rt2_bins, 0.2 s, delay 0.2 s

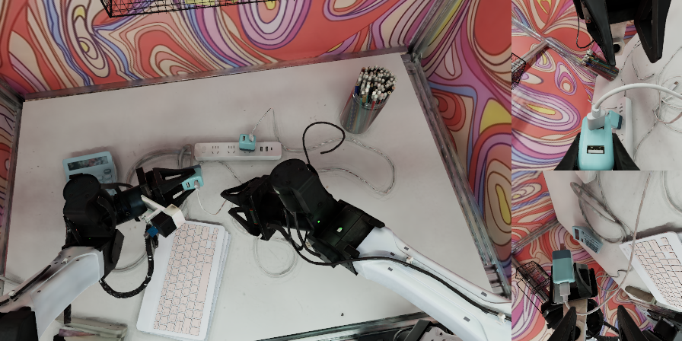R 316 16 187, 37 75 -55, -68 -18 -71, 39. L 377 90 178, 30 -95 -9, -57 -10 -82, 26. Camera 149 -10 792, 35 -5 -94, -15 -99 0

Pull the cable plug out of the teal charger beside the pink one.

0 128 127 128 128 128 128 149 128 128 128 128 128 128 255
